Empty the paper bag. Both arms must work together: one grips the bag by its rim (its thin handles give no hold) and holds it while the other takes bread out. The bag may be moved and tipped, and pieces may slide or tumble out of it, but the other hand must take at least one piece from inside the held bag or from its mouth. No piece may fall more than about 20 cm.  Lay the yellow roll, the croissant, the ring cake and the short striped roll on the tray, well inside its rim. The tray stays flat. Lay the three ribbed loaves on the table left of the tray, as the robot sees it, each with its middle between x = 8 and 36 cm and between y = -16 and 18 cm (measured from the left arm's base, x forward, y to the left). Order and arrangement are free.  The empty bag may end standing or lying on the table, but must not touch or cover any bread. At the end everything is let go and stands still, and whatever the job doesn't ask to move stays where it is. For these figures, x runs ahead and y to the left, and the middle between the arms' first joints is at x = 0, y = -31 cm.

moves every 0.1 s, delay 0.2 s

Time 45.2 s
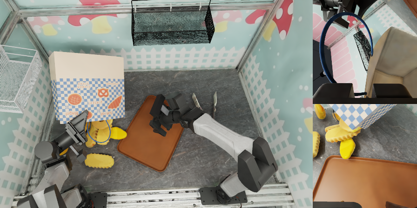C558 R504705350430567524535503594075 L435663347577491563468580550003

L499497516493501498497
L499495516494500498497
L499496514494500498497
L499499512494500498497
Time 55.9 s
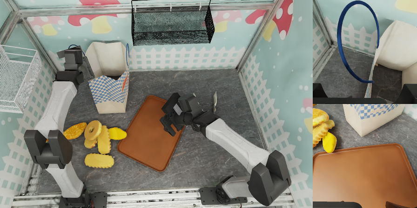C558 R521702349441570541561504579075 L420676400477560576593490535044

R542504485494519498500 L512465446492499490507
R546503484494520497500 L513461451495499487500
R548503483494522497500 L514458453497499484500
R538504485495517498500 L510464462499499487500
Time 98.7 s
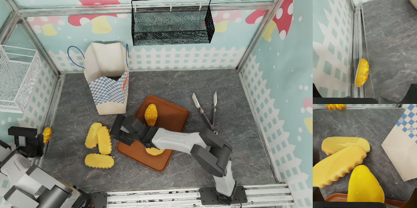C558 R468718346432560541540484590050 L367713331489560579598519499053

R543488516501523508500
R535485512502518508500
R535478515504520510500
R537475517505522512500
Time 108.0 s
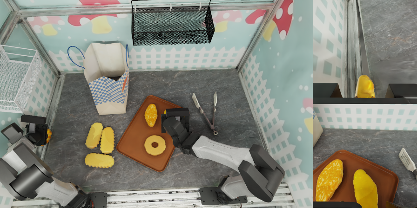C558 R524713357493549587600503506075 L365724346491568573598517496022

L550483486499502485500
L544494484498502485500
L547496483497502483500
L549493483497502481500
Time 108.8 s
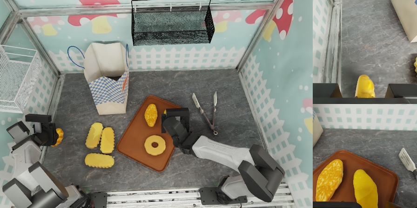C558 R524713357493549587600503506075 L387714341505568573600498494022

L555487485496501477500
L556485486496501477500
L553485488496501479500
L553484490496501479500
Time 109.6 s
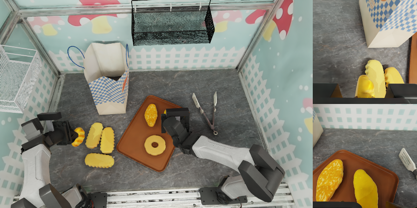C558 R524713357493549587600503506075 L415706340528565571594468491022

L550485498496502483500
L549486500497502483500
L548485503498502484500
L548484506500502485500
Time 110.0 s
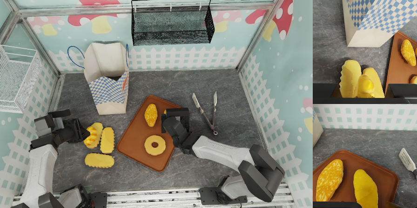C558 R524713357493549587600503506075 L430704340540564566589455490022

L548484508500503485500
L547485510500503486500
L546487511500503486500
L532490509500501489500
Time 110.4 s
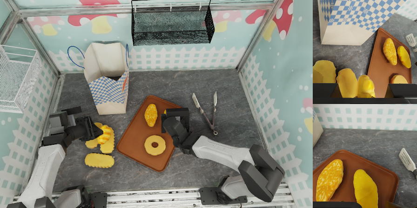C558 R524713357493549587600503506075 L445701341552559562582444485022

L531493509499501489500
L535493510499502488500
L544494510498504487500
L534494508499503489500
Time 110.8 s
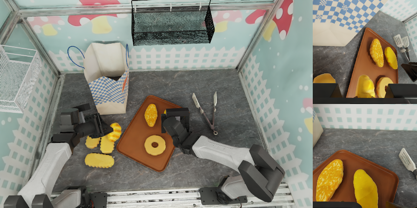C558 R524713357493549587600503506075 L457701344559555559575436483022

L533493510500503488500
L536492511501504487500
L545494510501507485500
L535493506501506487500
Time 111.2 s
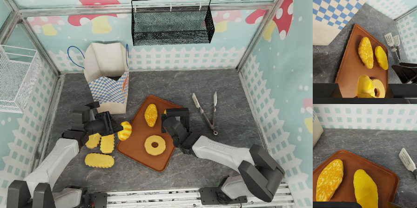C558 R524713357493549587600503506075 L468702346567550555568429482022

L529501505501506490500
L526510504501507492500
L524513501500507494500
L516518498500505495500
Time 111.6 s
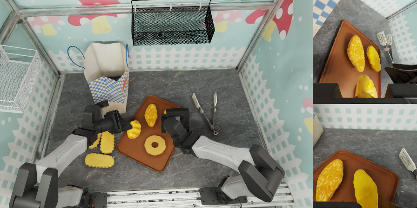C558 R524713357493549587600503506075 L477705349573546551562424479022

L509515499502503495500
L506507501503503495500
L505507499500503496500
L504504497499503497500
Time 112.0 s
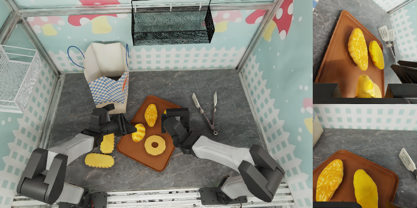C558 R524713357493549587600503506075 L480714348574547548561423480022

L503505494498503497500
L502507492496503498500
L502506492496503498500
L502504493496502498500
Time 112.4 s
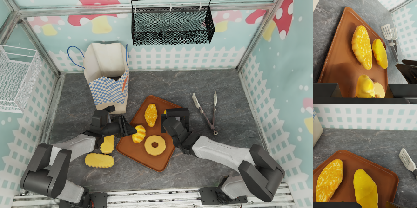C558 R524713357493549587600503506075 L480717347574547547561423481022

L502504493496502498500
L502505493496502498500
L502506493496502498500
L503503494497502498500
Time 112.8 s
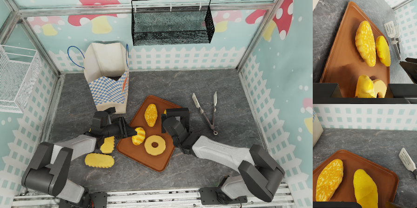C558 R524713357493549587600503506075 L480720346574549546561423484022

L503500496498503498500
L503498496499503497500
L503498497499503497500
L503498496499502498500
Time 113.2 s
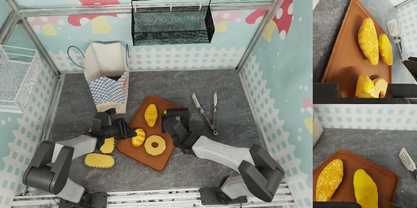C558 R524713357493549587600503506075 L480721345574550545561423485022

L503498496499502498500
L502498497499502498500
L502498497
L501499498
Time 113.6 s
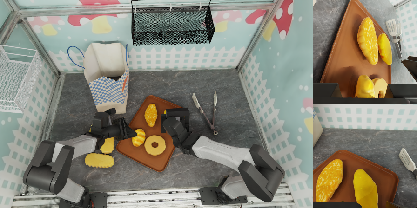C558 R524713357493549587600503506075 L480721345575549544560422484022

hold
hold
hold
hold
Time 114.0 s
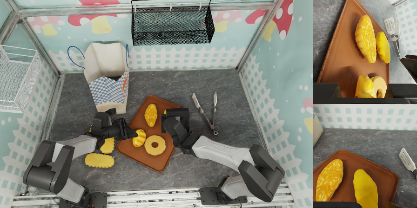C558 R524713357493549587600503506075 L480720344576549543559421484022

L500500501500499500525
L500500501500500500525
L500500501500500500517
hold
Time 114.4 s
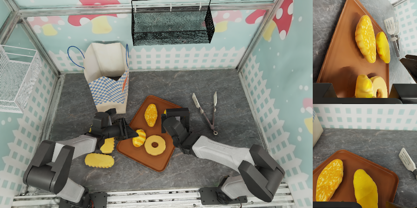C558 R524713357493549587600503506075 L480720344576549543559421484049

hold
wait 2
L492499488496503501500
L484500475493505502500
L484500473492505503500
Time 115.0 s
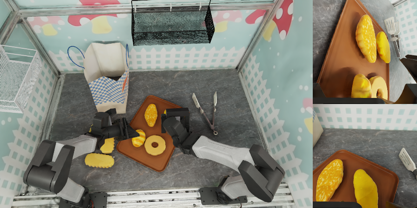C558 R524713357493549587600503506075 L481721344577549542559421484046

L480497466490505503500
L478495461487505503500
L474481469492503502500
L474467479498501500500
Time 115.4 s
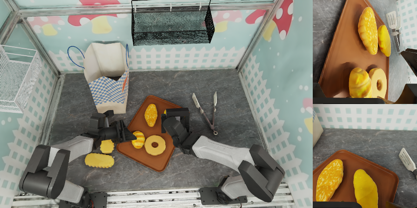C558 R524713357493549587600503506075 L476719338577552536559420488046

L478459495506499500500
L483456509511497499500
L490467510509498500500
L495480506505499500500
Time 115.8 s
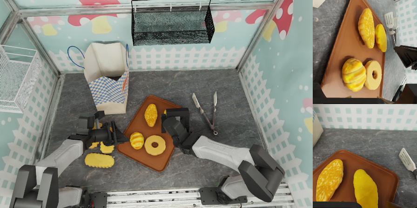C558 R524713357493549587600503506075 L468709335577550540559420488046

L498490500
L498493499
L498493499
L498492499
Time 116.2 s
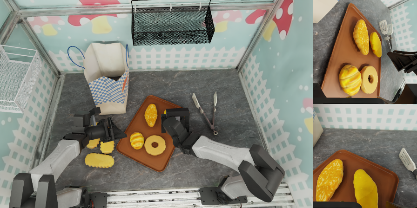C558 R524713357493549587600503506075 L467706337576549543559420486046

L498492500
L499493501
L499496501
hold
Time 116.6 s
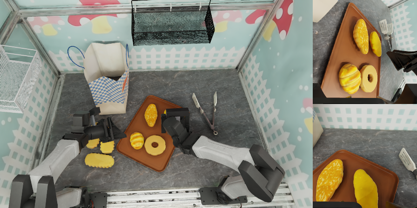C558 R524713357493549587600503506075 L467705337576549543559421485046

hold
hold
hold
hold
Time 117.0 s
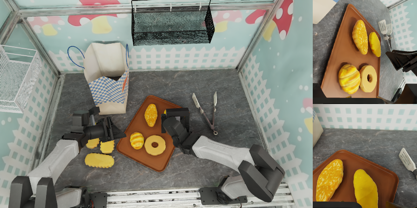C558 R524713357493549587600503506075 L467705337576549542559421485046

hold
hold
hold
hold
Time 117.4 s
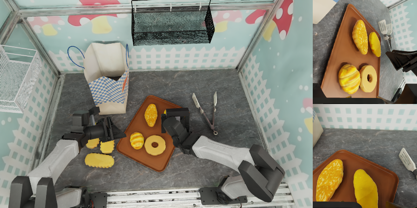C558 R524713357493549587600503506075 L467705337576549542559421485046

hold
hold
hold
hold
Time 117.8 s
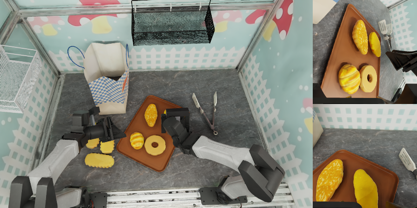C558 R524713357493549587600503506075 L467705337576549542559421485046

hold
hold
hold
hold
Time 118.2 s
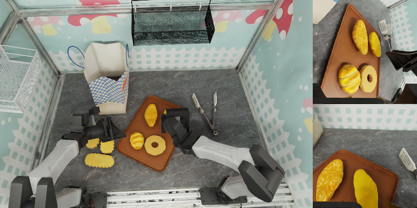C558 R524713357493549587600503506075 L467705337576549542559421485046

done
